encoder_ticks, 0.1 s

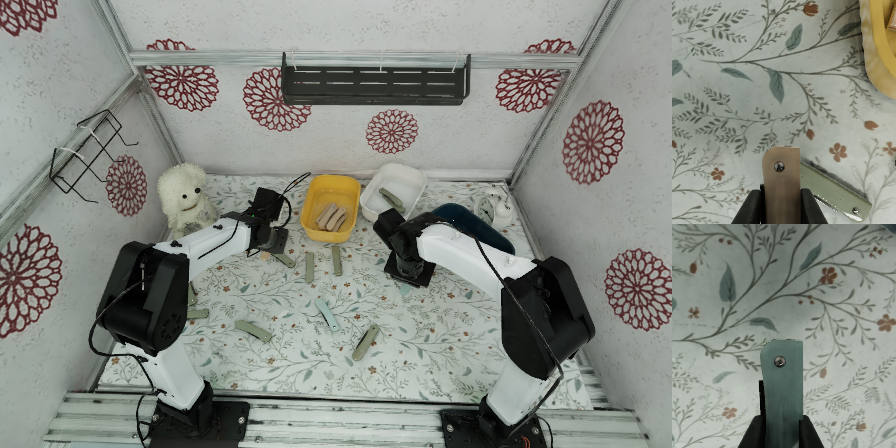R joints 31 102 76 -64 14 57, 307 -159 84, 20 -19 -96, -43 -90 8, 22. L joints -18 104 69 -27 -15 -3, 421 208 78, 52 6 -85, -16 -97 -17, 22. Camera -102 6 792, 63 3 -77, 3 -100 -1
2403,3214,2914,1323,2207,2694,22,1846,3227,2830,1742,1880,2019,22

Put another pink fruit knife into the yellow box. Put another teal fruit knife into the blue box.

2327,3183,2948,1358,2189,2543,0,1817,3289,2964,1749,1853,2065,12
